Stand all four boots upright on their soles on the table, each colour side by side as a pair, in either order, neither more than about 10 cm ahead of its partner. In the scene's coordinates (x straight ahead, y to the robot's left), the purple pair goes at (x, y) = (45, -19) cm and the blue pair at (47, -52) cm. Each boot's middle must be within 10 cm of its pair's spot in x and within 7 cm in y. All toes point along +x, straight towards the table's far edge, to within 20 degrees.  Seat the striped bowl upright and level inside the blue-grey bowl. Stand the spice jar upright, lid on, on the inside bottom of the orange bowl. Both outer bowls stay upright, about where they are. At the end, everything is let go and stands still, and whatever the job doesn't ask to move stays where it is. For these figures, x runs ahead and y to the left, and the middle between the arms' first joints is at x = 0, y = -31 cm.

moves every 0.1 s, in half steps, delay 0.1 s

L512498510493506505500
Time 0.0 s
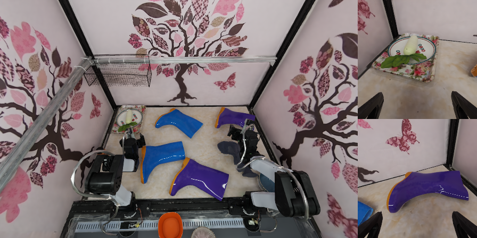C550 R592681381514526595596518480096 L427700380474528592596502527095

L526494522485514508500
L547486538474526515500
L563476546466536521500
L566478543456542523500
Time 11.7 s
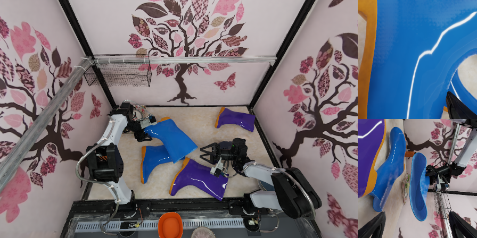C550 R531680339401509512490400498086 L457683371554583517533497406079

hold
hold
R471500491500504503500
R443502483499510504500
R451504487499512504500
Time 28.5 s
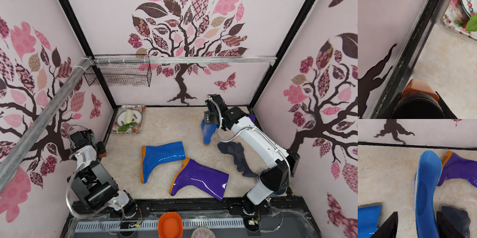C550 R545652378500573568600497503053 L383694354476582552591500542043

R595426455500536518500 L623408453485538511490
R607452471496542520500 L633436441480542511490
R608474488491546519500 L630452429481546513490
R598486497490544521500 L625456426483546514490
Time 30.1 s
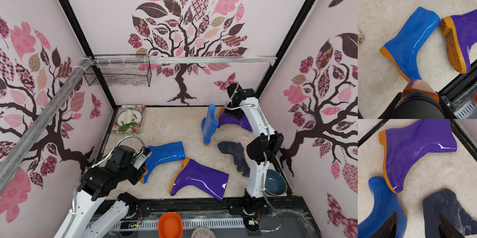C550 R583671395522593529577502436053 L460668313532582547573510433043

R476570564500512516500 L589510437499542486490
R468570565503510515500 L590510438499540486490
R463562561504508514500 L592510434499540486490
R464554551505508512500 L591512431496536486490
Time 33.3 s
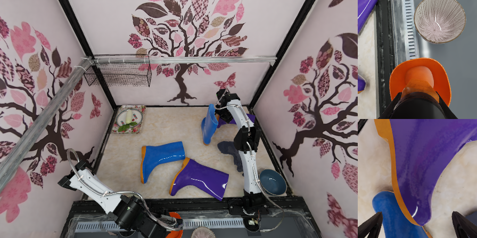C550 R575698414513596524570508429095 L490696261555584496492501400043

R508572518 L515524492495502493490
R507564519 L512518492497502495490
R507560514 L511516494
R508558509 L507518495
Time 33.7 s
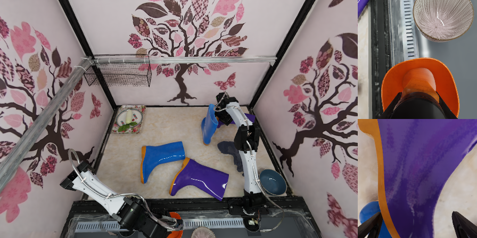C550 R576705416512596524570509429095 L491701261556583496492500400043

R510554506 L504518495
R510552504 L504516495
R509550502 L504514495
R507550501 L503516497
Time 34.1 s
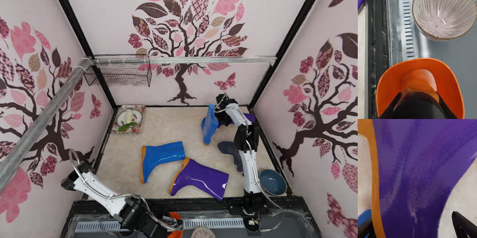C550 R577709417512596525570509429095 L491704261557582495492500400043

R507550501494500498500 L503516497
R507548498493500499500 L503514497
R508542494493500499500 L503508497
R508536494493500499500 L503504497
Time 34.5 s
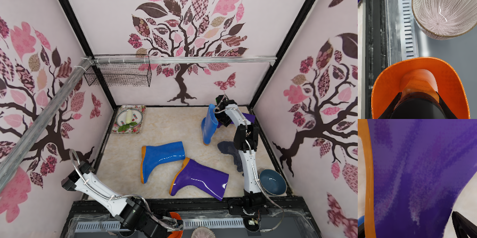C550 R577712418512596525570510429095 L491706261557582495492500400043

R507532492493500499500 L500504497
R507528492494500498500 L500504497
R505528494494500498500 L498504499
R505526494
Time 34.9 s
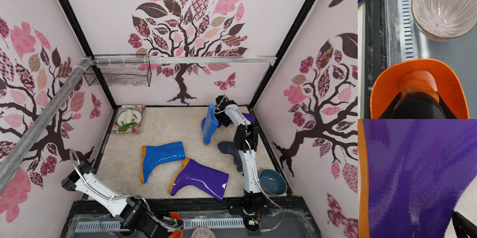C550 R577713418512596525570509429095 L492706260558581495492500400043

R505520494 L497504500
R505510497 L497504500
L497504500
R502494501 L497504500
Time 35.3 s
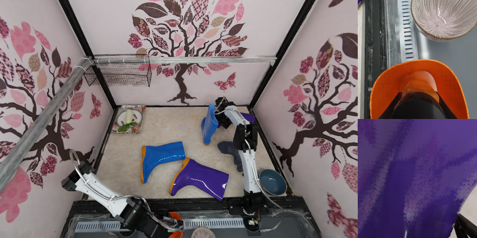C550 R578717417513597522570507429095 L492706260558581495491500400043

R500494503 L497504500
R500494503 L497502500
R500494503 L496502499
R502496501
R502496501
R500496503 L497502500
R502496501
R500496503
R499496502
R499496502
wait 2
R500498500502500501460 L497502500499498502517
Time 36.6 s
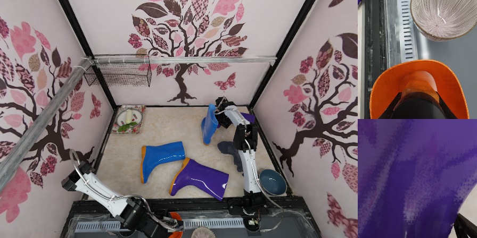C550 R578717417513597522570507429095 L492706260558581495491500400043

R500498500502500501460 L497502500499500502517
R498498499499500502460 L497502500499500502516
R500498500500500500460 L502496501
R500498500500500500460 L506494500
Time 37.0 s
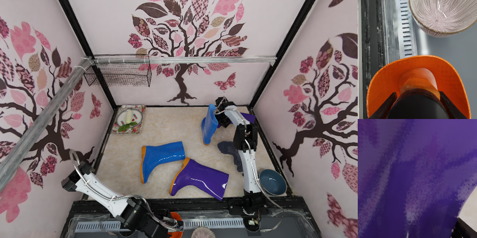C550 R578717417513597522570507429082 L491707260555583494490500400058

L506494500
L506494500
L506494500
L500476500
L492456501
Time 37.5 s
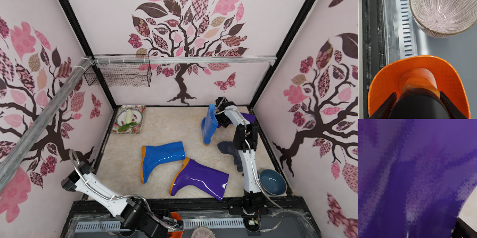C550 R578717417513597522570507429082 L491707260556583494491499400059

R490472499 L480422501
R480446499 L472396502
R473424501 L462388507
R469412502 L454394516506496505500
